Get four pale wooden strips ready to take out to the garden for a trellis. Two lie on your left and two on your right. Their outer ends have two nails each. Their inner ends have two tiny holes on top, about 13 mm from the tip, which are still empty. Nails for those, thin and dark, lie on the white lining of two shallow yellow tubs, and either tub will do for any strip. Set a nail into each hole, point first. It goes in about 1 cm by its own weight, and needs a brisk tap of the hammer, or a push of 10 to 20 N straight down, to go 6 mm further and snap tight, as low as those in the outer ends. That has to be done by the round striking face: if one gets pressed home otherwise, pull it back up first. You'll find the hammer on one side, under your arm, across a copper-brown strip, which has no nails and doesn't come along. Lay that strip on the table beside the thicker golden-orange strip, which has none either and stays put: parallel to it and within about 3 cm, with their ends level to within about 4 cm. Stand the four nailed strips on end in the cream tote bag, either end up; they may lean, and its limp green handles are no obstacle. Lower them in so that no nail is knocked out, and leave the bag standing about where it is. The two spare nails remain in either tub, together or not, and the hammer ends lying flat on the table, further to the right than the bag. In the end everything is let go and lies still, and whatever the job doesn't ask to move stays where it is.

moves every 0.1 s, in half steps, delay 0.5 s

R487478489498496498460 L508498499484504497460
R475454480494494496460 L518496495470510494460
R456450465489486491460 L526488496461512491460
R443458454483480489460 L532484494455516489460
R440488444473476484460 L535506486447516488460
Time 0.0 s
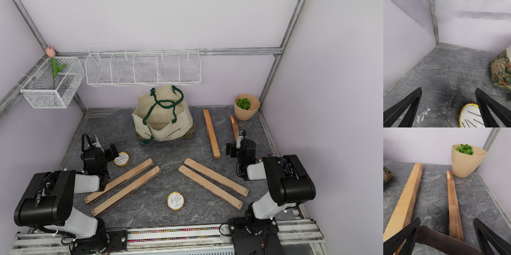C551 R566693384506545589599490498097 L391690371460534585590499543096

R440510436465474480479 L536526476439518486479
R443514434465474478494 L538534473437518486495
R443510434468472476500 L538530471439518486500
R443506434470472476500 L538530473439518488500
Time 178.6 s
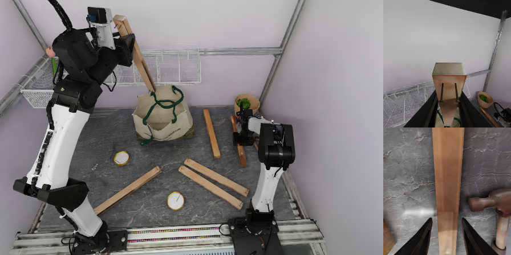C551 R573710392501599517600499503054 L453564391530488595595499470032

hold
R500498500500500500460 L501526512494498502490
R500498500500500500460 L502550528488496503490
R500498502500500500463 L503572540484494503490
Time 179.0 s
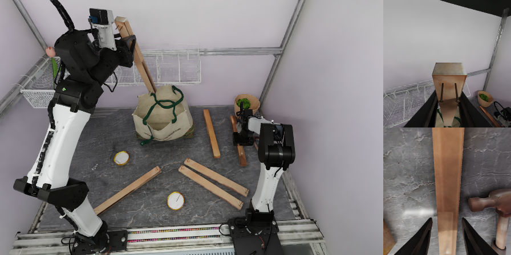C551 R573710392501599517600499503054 L453565392530489595595499470032

R500500502500500502470 L503572542484494501490
R486480501500500502470 L501570544486492501490
R472462500500500500470 L501564544488492499490
R457446507 L501566546490492499490
R447434512502496500490 L501570548488492497490
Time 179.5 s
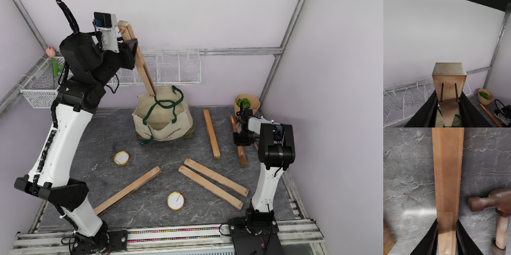C551 R573710392501599517600499503030 L453570394529493595596499471032

R438436528504494500490 L499572546490490497490
R435440546508492501490 L495572546490490495490
R432454557508492503490 L491572541492488495490
R432474561506492500490 L489568539496488494490
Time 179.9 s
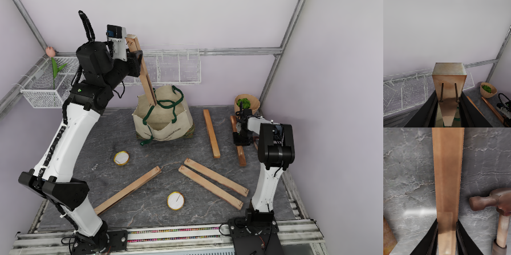C551 R571710391501599516600498502030 L454583400526504596596498474032

R436500554500492500490 L485568537499486492490
R438510550500492500490 L482566535501484492490
R459512537502494500490 L478562531503482490490
R476510528 L476558528505482490490
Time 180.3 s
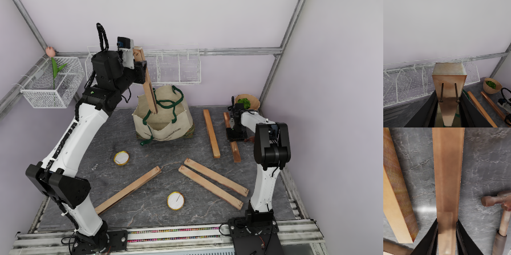C551 R561702395500599516600499508030 L454597406522513597597496478032

R488508521 L472558524507480488490
R490510523506500500490 L468556522509480487490
R490512523508500501490 L465556520509478487490
R490512523508500501490 L463552519511478487490
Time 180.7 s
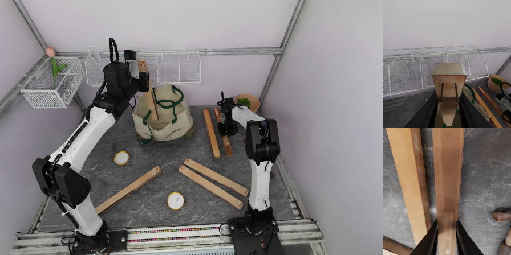C551 R552702402499599515599499513030 L453610410518518597598494483032

R492510524508500501490 L461544519513478487490
R493512520508498501490 L463540519513480487490
R493514518506498500490 L467528518511482489490
R493514516506498500490 L471520514509484491490
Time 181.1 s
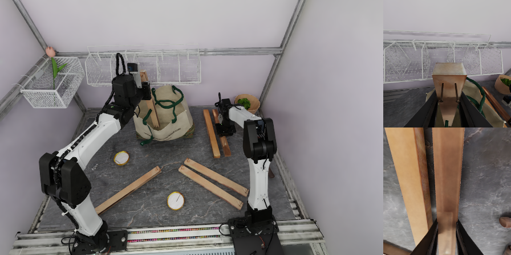C551 R549705403499599513599499514030 L451626413510521597599491492032

R495516514 L473514512509486493490
R495512514 L477506508508490495490
R493512514 L479514511506490494490
R493510514 L479518511504492494490
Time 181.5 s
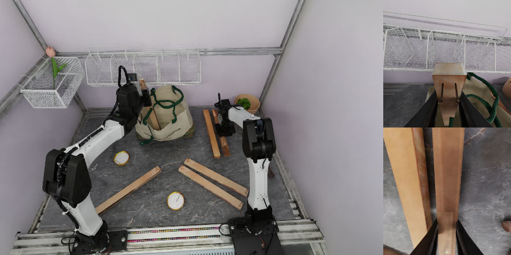C551 R549706404499599514599499514030 L447637415503520598599487500032

R493512514 L479520511504492494490
R495510514 L481516509502492496490
R495508514 L481514507502492496490
R493506514 L481514507502492496490
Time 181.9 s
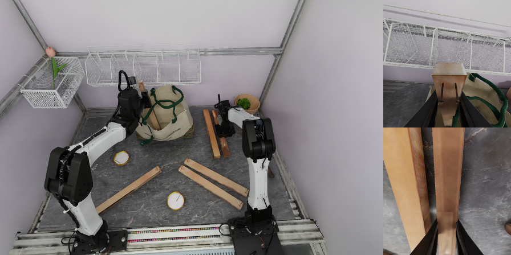C551 R549708404499599514599499514030 L445639416499518598599484504032

R493504514 L481516507502492496490
R495504514 L481520507502492496490
R495504512 L483516507502494498490
R495504512 L483512507502494498490
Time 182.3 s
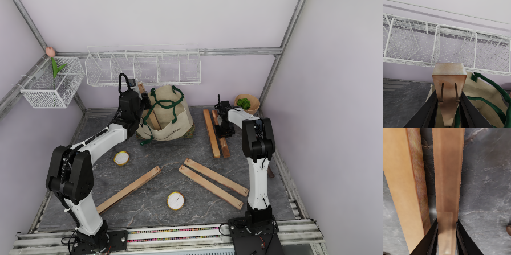C551 R549709404499599515599499514030 L444642417497518598598483506032

R495502508 L485504507502494498490
R496500504 L486502505502496498490
L486502505
L486502505
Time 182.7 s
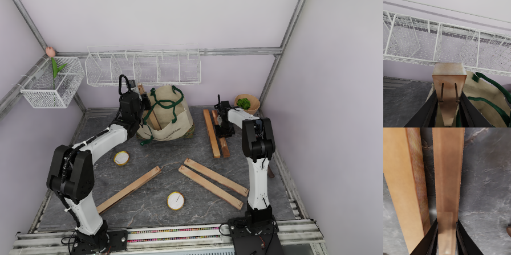C551 R549709404498599515599499514030 L444644417496517598598482508032

L488504505
L494504504
L500504500
hold
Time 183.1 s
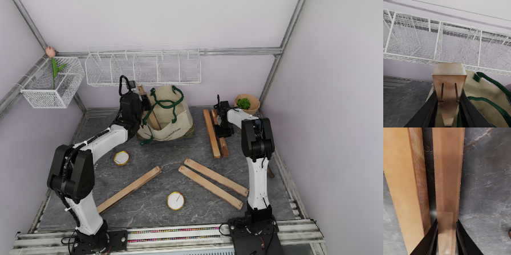C551 R548710405498599517599500514030 L443644417495517598598482508032

hold
hold
hold
R502500500500500500514
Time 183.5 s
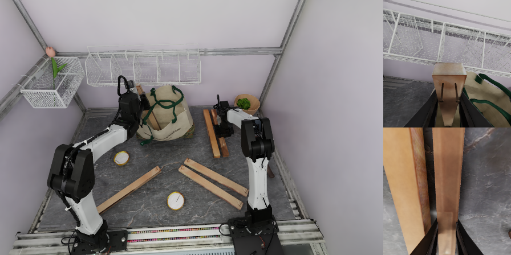C551 R548710406498599517599499514030 L442645418494517598598481509032

R502500500500500500508
R502500500500500500507
hold
hold
hold
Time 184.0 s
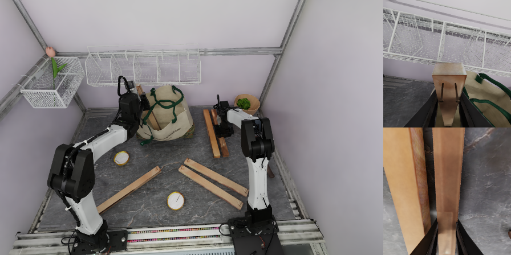C551 R548710406498599517599499514030 L442645418494517598598481510032

hold
hold
hold
R500490498
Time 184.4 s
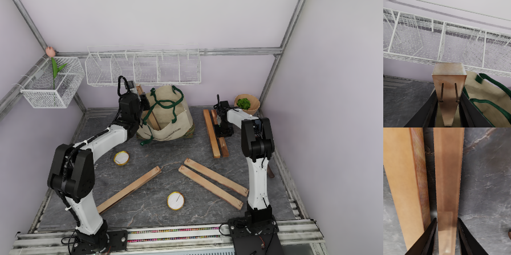C551 R548710406498598517599499514038 L442645418493517598598481510032

R500480500
R500470500
R500460506
R498444506
R498432502
R490432477500494498508
R479430456498486498508
R464434439496478496505
R455446425494472496500
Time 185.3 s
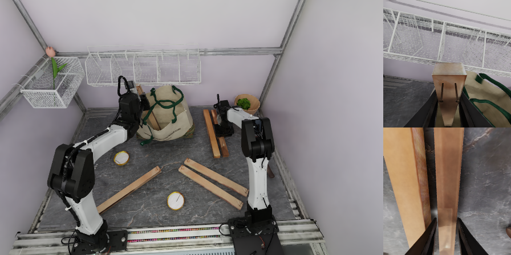C551 R548708405498599515599499514038 L442645418493517598598481510032

R454464415490468493500
R456474413488466493500
R458476417488466493500
R455476421490466493500
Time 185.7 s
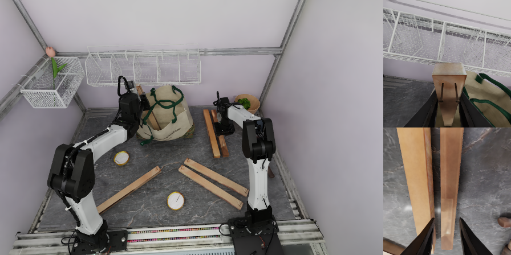C551 R547702403499599514598498517045 L442645418493517598598481510032

R453478423491464491500
R451480422491462491500
R449484424489462491500
R449488424487460491500
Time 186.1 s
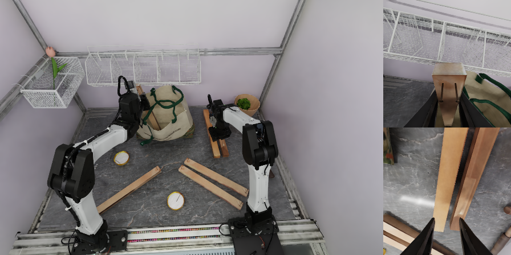C551 R539698391500600509594497533045 L442645418493517598598481510032

R447492428487460491500
R447496428485458491500
R468496448488470493500
R469502456488472493500
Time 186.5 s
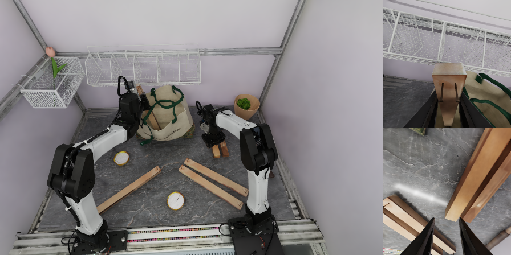C551 R530697381503600504586496551045 L442645418493517598598481510032

R470508464489474491500
R466510466487474491500
R472510472488480493500
R477510478490482493500
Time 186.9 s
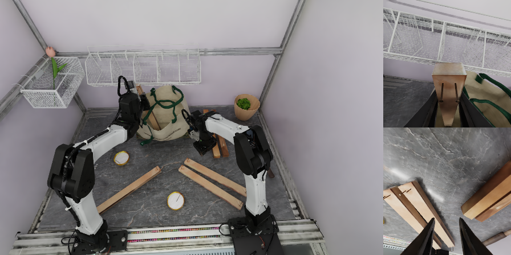C551 R520697371506600499573496568045 L442645418493517598598481510032

R483508483490486495500
R479508484490486495500
R479508482490486495500
R481508483490486495500
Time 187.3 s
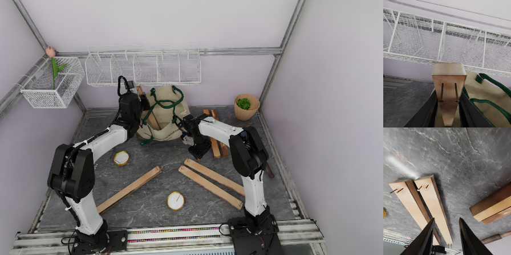C551 R514698366509600497563497578045 L442645418493517598598481510032

R483506483492488495500
R483506485492488495500
R485506485492488495500
R489504487492492495500
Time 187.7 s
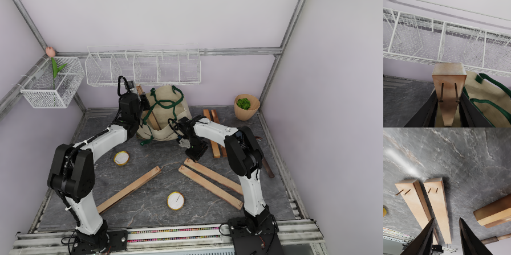C551 R511699365511599495558498582045 L442645418493517598598481510032

R495502490494496496500
R499500490494498496500
R499500490494498498500
R499500492494498498500
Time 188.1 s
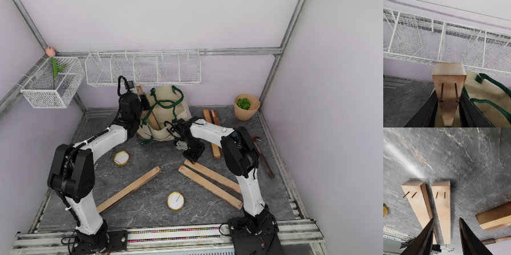C551 R508701363513599494552499585045 L442645418493517598598481510032

R499500492
R499500492
R501502492
R500500494
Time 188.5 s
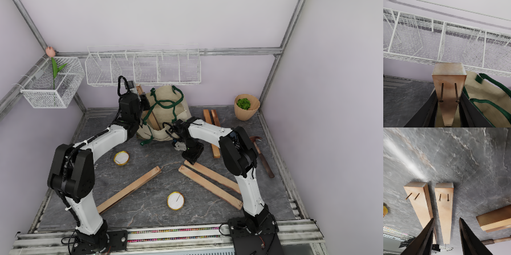C551 R507701363513599493551499586045 L442645418493517598598481510032

hold
hold
hold
hold
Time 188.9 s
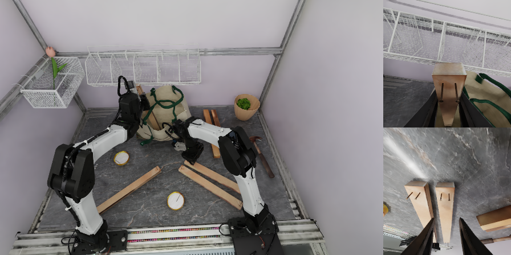C551 R507701362515599492550500587045 L442645418493517598598481510032

R494514502
R490526501
R492532501
R492534501
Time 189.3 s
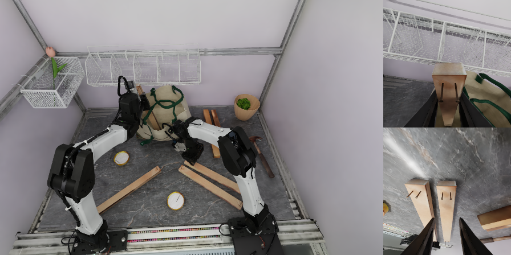C551 R508701362515598491550500587045 L442645418493517598598481510032

R496532502
R500532500
R500532498
R502530498
R502530498
R502530496
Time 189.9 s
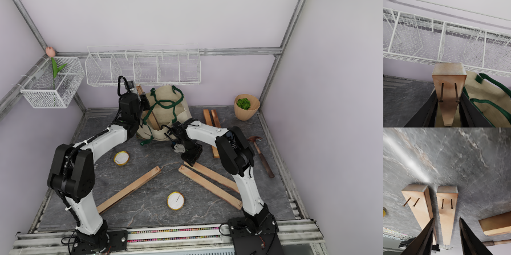C551 R506705362515598491549500587045 L442645418493517598598481510032

R502528496
R502522496
R500516498
R502512496
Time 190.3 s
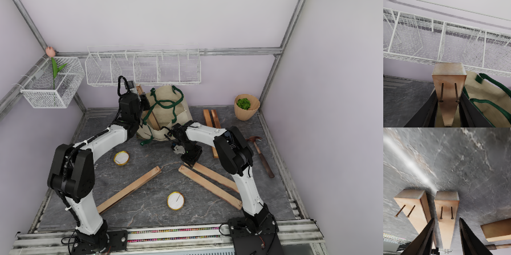C551 R506708362515598491549500587045 L442645418493517598598481510032

R502510496
R502510496
R504510494
R504510494
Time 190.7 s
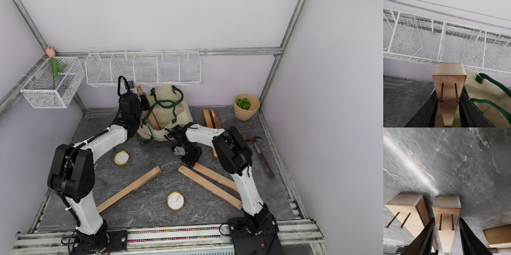C551 R506711362515598492549500587045 L442645418493517598598481510032

R502506496
hold
hold
hold
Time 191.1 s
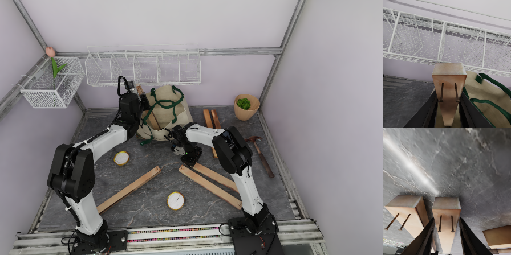C551 R506711362515599492549500587045 L442645418493517598598481510032

hold
R500498502500500500460 L500500500500500500540
R500498500500500500460 L500500500500500500540
R500498500500500500469 L500500500500500500540
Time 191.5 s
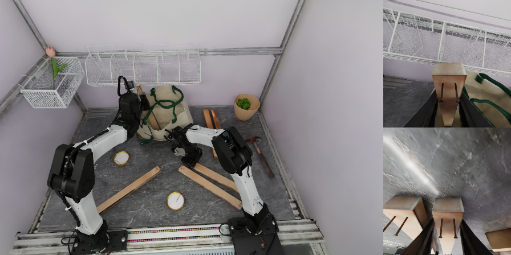C551 R506712362515598491549500587045 L442645418493517598598481510032

R500498500500500500468 L500502502500500500528
R500498500500500500468 L500502502500500500524
L500502502500500500511
hold
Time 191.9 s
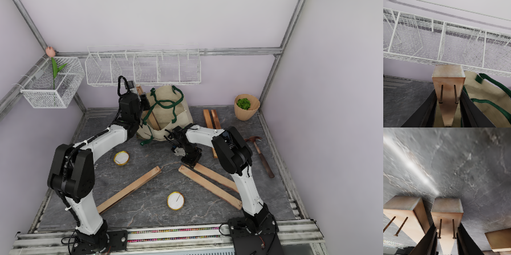C551 R506712362515598491549500587032 L442645418493517598598481510053

hold
hold
hold
hold
